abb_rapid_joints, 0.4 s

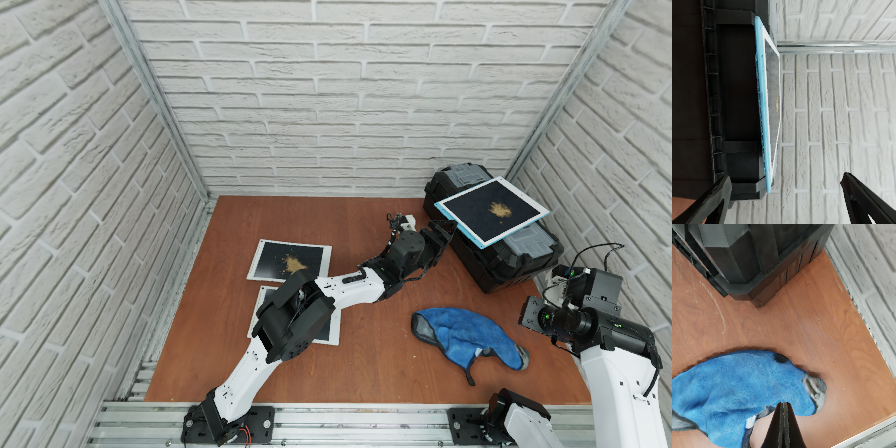R joints -24 50 50 -61 0 1, 198 -391 172, 46 -21 -86, -42 -91 0, 0. L joints -53 131 95 34 0 -90, 399 -232 212, 59 -80 -4, 2 -3 100, 80. Camera -53 65 800, 64 0 -77, 1 -100 1
T_ROB_R: MoveAbsJ [-23.6,49.5,50.5,-60.5,-0.1,0.9], vmax, fine, tool0;
T_ROB_R: g_MoveTo 0.0;
T_ROB_L: MoveAbsJ [-52.8,131.0,94.9,33.6,0.1,-89.8], vmax, fine, tool0;
T_ROB_L: g_MoveTo 79.6;

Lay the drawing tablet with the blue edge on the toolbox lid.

Stop;
